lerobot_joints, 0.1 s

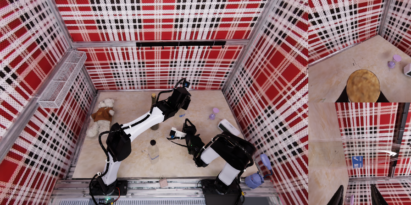R joints 41 100 15 82 38 -84, 335 -149 143, 100 5 -4, 4 -6 100, 44. L joints -50 117 110 -19 -17 -7, 425 -128 288, 76 -48 -43, -54 -84 -2, 29. Camera -120 49 898, 64 0 -77, 0 -100 -1
{"right_j1.pos": 41.4, "right_j2.pos": 100.0, "right_j3.pos": 15.2, "right_j4.pos": 82.2, "right_j5.pos": 38.1, "right_j6.pos": -84.4, "right_grip.pos": 46, "left_j1.pos": -50.2, "left_j2.pos": 117.4, "left_j3.pos": 110.5, "left_j4.pos": -18.8, "left_j5.pos": -16.7, "left_j6.pos": -6.7, "left_grip.pos": 30}

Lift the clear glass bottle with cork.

{"right_j1.pos": 43.8, "right_j2.pos": 101.9, "right_j3.pos": 17.5, "right_j4.pos": 83.3, "right_j5.pos": 41.2, "right_j6.pos": -88.1, "right_grip.pos": 46, "left_j1.pos": -50.2, "left_j2.pos": 118.2, "left_j3.pos": 111.0, "left_j4.pos": -19.2, "left_j5.pos": -15.7, "left_j6.pos": -6.7, "left_grip.pos": 0}
